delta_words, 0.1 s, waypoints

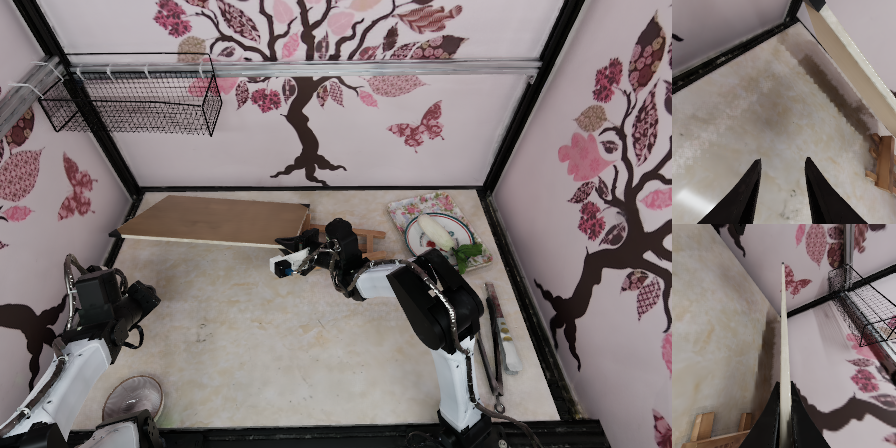R -130 717 538, -89 18 42, 4 -89 46, 8. L -435 755 412, -16 68 71, 72 -41 55, 44. Camera 873, 1 77 64, 100 -1 0

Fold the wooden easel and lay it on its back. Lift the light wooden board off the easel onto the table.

R left 30 down 20 near 10 tipaway 7 ccw 2 close 8 L left 28 up 32 near 4 tipaway 6 ccw 4 tipleft 5
